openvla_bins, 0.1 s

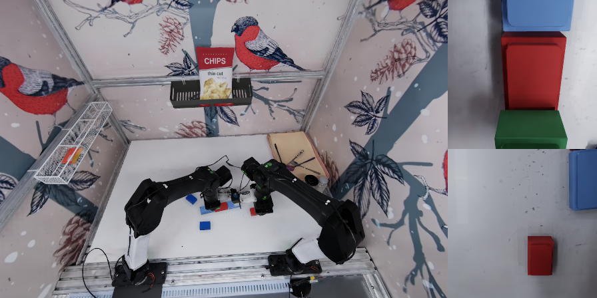R 147 233 769, 2 66 75, -9 -74 66, 73. L -54 265 866, 1 66 75, 23 73 -64, 31. Camera 871, -2 -66 -75

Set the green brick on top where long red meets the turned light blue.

128 128 128 128 128 128 212 128 128 128 128 128 128 57
